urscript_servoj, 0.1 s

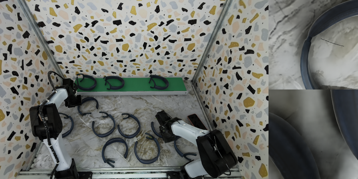R joints 26 83 40 -39 9 100, 231 -231 18, 20 -10 -98, -95 -25 -17, 20. L joints 9 115 91 -50 0 -4, 438 381 82, 28 4 -96, 23 -97 3, 40. Camera -144 -25 876, 68 0 -74, -1 -100 0
servoj([0.4469, 1.4571, 0.7015, -0.6885, 0.1634, 1.7426]) # right
rq_move(201) # right
servoj([0.1594, 2.0072, 1.5812, -0.8747, -0.0076, -0.0700]) # left
rq_move(145) # left

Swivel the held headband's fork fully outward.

servoj([0.4459, 1.4855, 0.7094, -0.6912, 0.1549, 1.7428]) # right
rq_move(255) # right
servoj([-0.0296, 1.7857, 1.4213, -0.8546, 0.0138, -0.1002]) # left
